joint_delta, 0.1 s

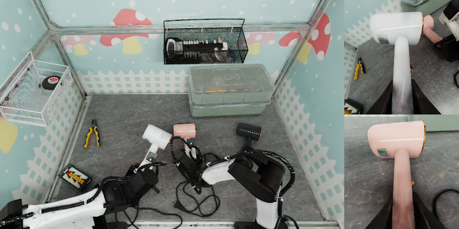R joints 55 110 46 13 38 39, 319 -44 21, 79 2 -62, 3 -100 0, 32. L joints -62 55 26 -19 -43 -12, 216 143 133, 82 -10 -56, -35 -87 -35, 32. Camera -121 32 893, 62 0 -78, 0 -100 0

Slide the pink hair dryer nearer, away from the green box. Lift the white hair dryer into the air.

R499496499504511497468 L500500500500501500469
